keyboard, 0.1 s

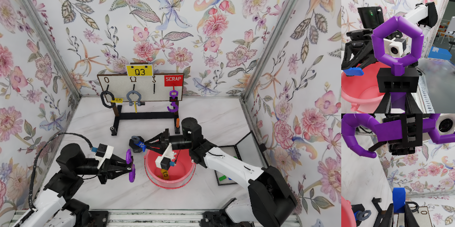R -83 612 350, -99 14 -2, -14 -96 25, 15. L -144 604 256, 100 4 0, 1 -13 -99, 20. Camera 880, 1 77 64, 100 -1 0

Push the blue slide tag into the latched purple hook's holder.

R> a7 i1 q1 j1 x15 L> x20
